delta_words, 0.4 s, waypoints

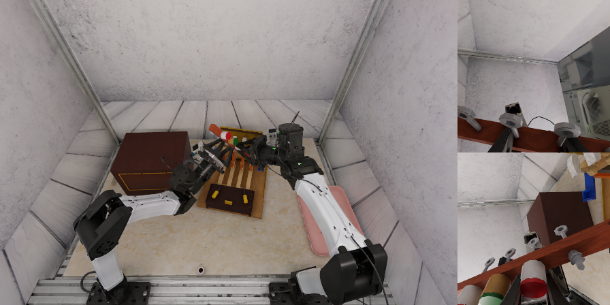R 36 528 492, -80 31 52, 25 95 -17, 24. L -10 527 510, 64 -41 66, -45 -88 -11, 48. Camera 881, -1 74 67, 100 1 0

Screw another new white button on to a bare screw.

R up 1 tipnear 2 cw 1 close 5 L left 1 up 1 near 1 tipaway 0 close 11
